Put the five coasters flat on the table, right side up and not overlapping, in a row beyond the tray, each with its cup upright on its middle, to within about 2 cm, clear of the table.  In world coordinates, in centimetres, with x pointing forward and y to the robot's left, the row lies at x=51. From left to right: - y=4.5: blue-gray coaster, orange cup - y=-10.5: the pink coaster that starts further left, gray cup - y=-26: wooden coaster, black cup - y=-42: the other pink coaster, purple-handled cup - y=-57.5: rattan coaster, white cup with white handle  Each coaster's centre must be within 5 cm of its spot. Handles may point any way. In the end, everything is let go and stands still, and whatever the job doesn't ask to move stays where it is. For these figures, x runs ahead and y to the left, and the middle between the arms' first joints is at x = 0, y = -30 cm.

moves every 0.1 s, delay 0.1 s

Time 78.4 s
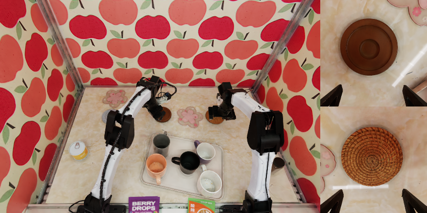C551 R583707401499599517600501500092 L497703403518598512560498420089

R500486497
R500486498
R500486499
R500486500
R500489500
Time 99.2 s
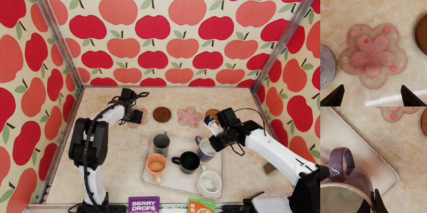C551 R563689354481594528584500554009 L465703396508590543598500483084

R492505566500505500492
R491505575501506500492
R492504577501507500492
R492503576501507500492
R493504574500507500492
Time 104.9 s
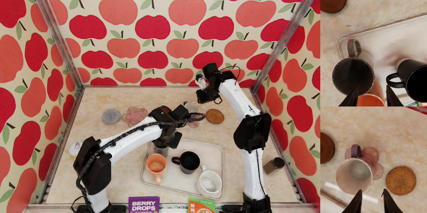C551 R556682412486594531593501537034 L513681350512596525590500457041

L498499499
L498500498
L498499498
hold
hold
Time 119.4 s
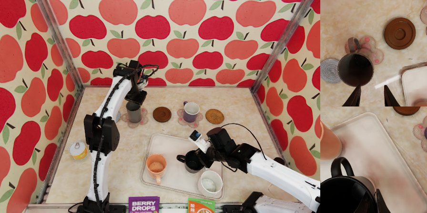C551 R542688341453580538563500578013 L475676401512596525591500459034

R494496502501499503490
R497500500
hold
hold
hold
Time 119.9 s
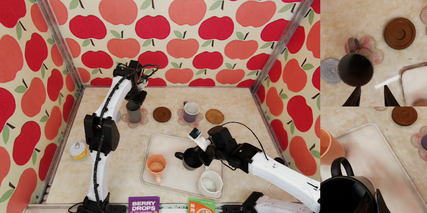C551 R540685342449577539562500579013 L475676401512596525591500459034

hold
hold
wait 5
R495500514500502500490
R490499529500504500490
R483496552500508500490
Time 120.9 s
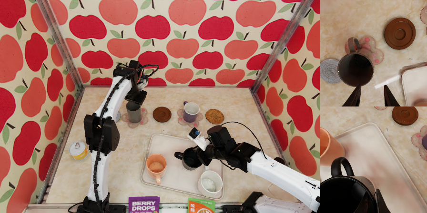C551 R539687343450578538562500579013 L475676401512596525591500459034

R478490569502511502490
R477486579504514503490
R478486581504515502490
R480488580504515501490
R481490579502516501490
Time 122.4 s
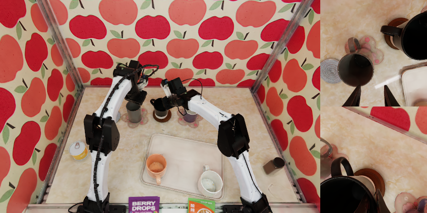C551 R509691416465576555585502552013 L475676401512596525591500459034

R513515503499505498490
R512513504500504498490
R512511503499504498490
R512510502499504497490
R512509502499504497490
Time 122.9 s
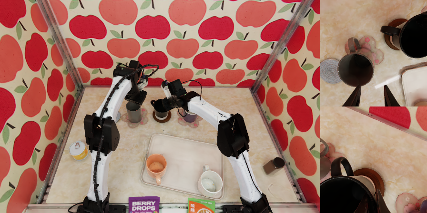C551 R509693416465576555586502551013 L475676401512596525591500459034

R512509502499504497490
R512509502499504497490
R511509501499503497490
R511509500499503497490
R510508499498502496490
R509509498498501496490
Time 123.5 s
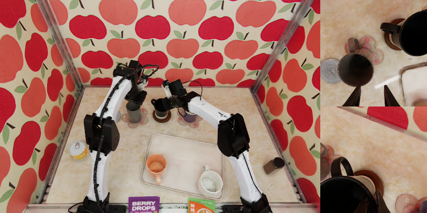C551 R510693417465575557587503549013 L475676401512596525591500459034

R509508497498501496490
R508508497498501496490
R508508497498501496490
R508508497497501496490
R508508497497501496490
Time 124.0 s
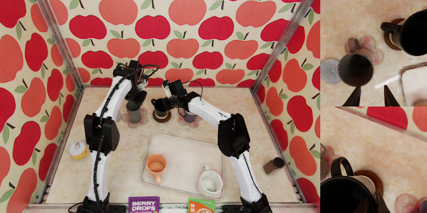C551 R510693417466575557587503549013 L475676401512596525591500459034

R507508497498501496490
R507508497498500496490
R506508497497500497490
R505508497497500497490
R503508497497499498490
R501507497
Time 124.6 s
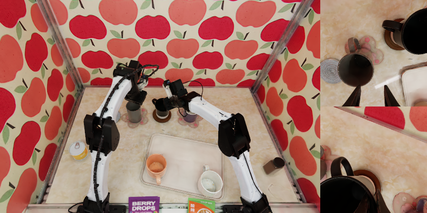C551 R511693418467575558588502548013 L475676401512596525591500459034

R501506497
R501506497
R501506497
R500506497
R500506497
R500505498
R500505498
R499506498
R498505498
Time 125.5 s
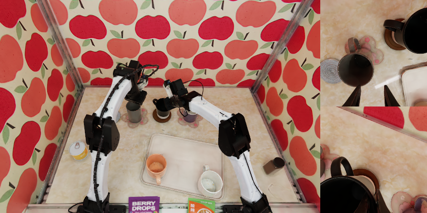C551 R512693418468576557588501548013 L475676401512596525591500459034

R498505498
R498505498
R498505498499500500523 L503502487
R498505498499500500523 L506503473
R496503499499500501519 L509502451500501500500
R488495501502499505500 L516496442503501499500
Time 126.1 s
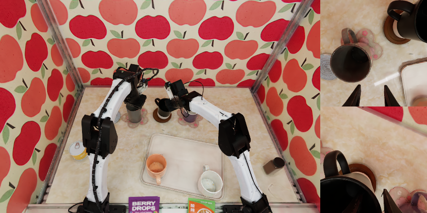C551 R515697416473580554588497548034 L474679394511597521591499458034

R489472498505499507500 L519494436505501499500
R492452494506500508500 L519497436506500499500
R497433489507500508500 L517502436505499499500
R498413485508500509500 L516505435504499500500
R497411486509500509500 L515506436503498500505
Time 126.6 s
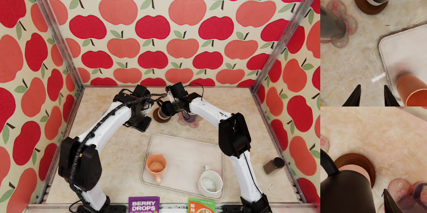C551 R518699412476583549588497548035 L483679362514597521588498452034

R496419488509500509500 L515507437503497501505
R494441493507500508500 L511511446502496501500
R493459497506500507500 L508515455501495501500
R490463501507500507500 L503517474501494502500
R489461504508500508500 L500518488501494502500
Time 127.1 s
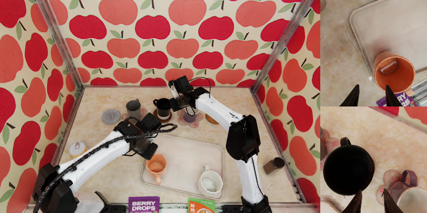C551 R520686408475583550588497548035 L490682336516596522585497448039

R488460505509500509500 L499513499502494502500
R487459505509500509500 L499509502502495501500
R488460506509500509500 L499504504502496501500
R489463506509500508500 L499502504502497501500
R492473506507500506500 L498502503502498502500
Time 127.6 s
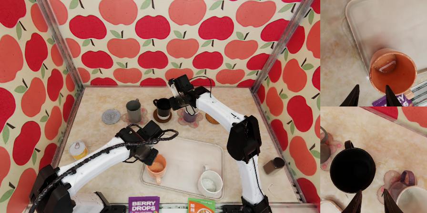C551 R519681408473581553588498548035 L490686333516596522587497451039

R496489504503500503500 L497502503502498502500
R498503501 L497502502501498503500
R500509499 L497502502
R500510499 L498502501
R501510499 L499502501
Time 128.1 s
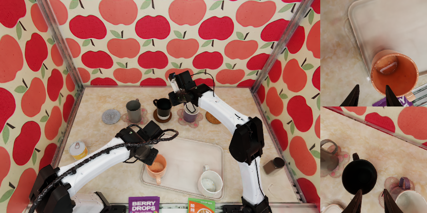C551 R518674409469576557588500548035 L490686334514596524588499453039

R501510499
R501509499
R501509499
R501509499
R501509499
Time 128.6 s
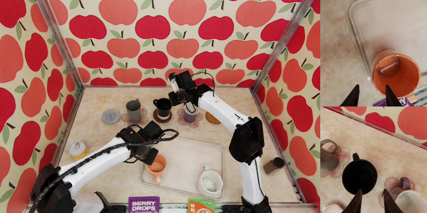C551 R517674409469576557588500548035 L490686334513596524588500453039

R501509499
R501508499
R501507499
R501505499
R501503499
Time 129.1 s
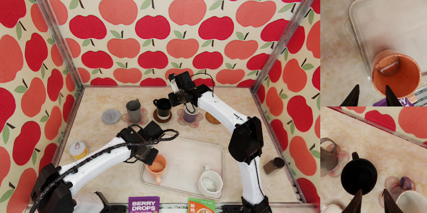C551 R517675409469577557588500548035 L489686334513596524588500453039

hold
hold
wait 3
L501511500
L503523501500501499500
L503533503
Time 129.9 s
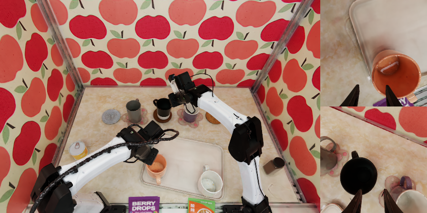C551 R518676409470577556588500548035 L490687334513596524588500453039

L504538504
L505531506
L507524507503501497500
L506515507503501497500
L504510505502501498500
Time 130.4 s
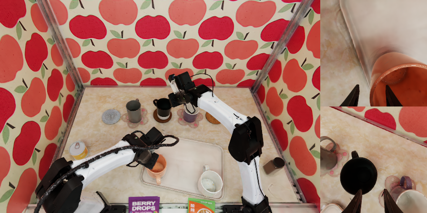C551 R518676409470577556588500548035 L490698335512597523588500453039

L502507504
L501506501
L500506500
L499506499
L498506499
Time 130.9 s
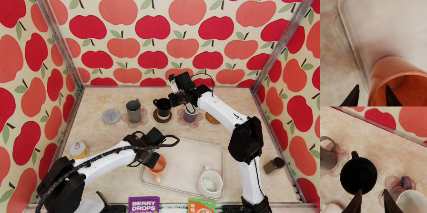C551 R518676409470577556588500548035 L491699336513596524588500453039

L499505499
L500503500500501500461
L500501501500500499461
L500501500500500499484
L500501499500500499492
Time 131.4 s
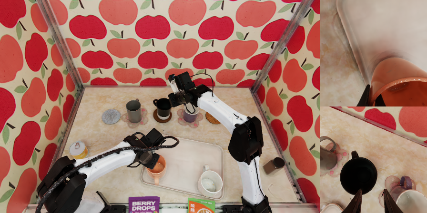C551 R518676409470577556588500548035 L491700336513596525588501452008

L500501499500500499492
L500501499500500499492
L500486499
L500471500
L500462499
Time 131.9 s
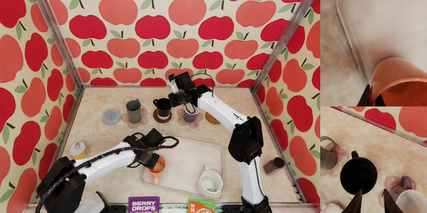C551 R518676409470577556588500548035 L491700335513596524588501452008

L502454502
L504461505503499497492
L503470503503499497492
L502479502502499497492
L502481502502500497492
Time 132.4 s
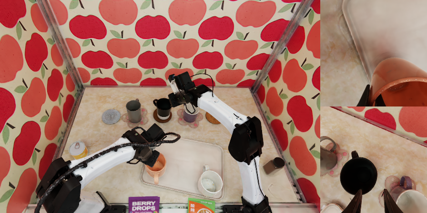C551 R518676409470577556588500548035 L490694335511597522587501451008

L504480504504500496492
L505479506504500496492
L505481506504499496492
L504486505503500497492
L501495502
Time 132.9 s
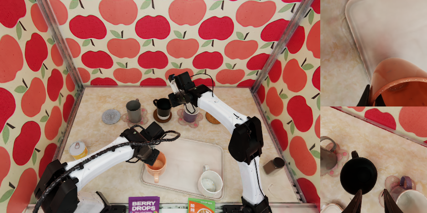C551 R518676409470577556588500548035 L491689335513596524587500452008

hold
hold
hold
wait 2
L491501511500497500492
L481501521500495500492
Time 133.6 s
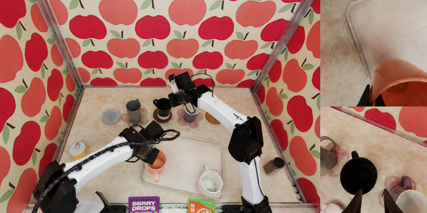C551 R518676409470577556588500548035 L491688336513596524588500452008

L466500537501491500492
L458500548501490500492
L455500554501491500492
L456500558501492500492
L458501558501493500492
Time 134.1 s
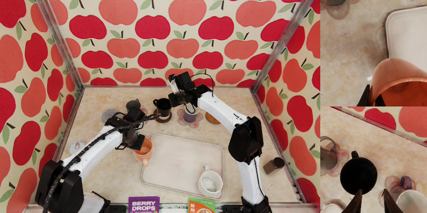C551 R518676409470577556588500548035 L472688351508596526595500469008

L458501558501493499492
L458501558501493499492
L457502558501492499492
L456502558501492499492
L456503556500492498492
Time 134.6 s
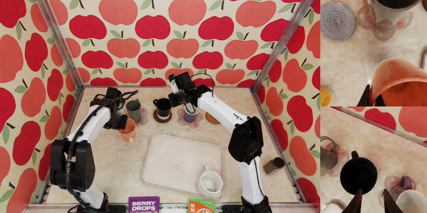C551 R518676409470577556588500548035 L451687374503596527599501486008

L455504555499491498492
L455505552498490498492
L457508549497490498492
L458510546497490498492
L465518538496492498492
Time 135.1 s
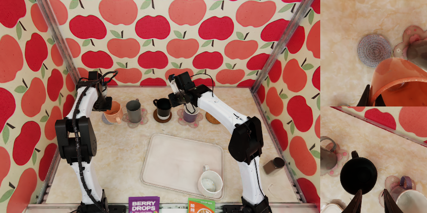C551 R518676409470577556588500548035 L429686399498595531600501502008

L471525531496493498492
L485531515495495498492
L495533505495497498492
L502528499496499498492
L503525500497499498492
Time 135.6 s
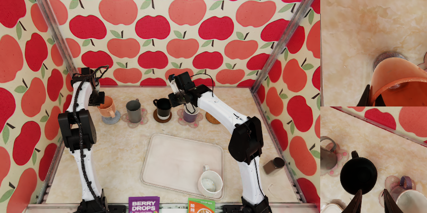C551 R518676409470577556588500548035 L418693409496596529600501509008

L503523501
L503520503
L503518502
L503517502
L503517501
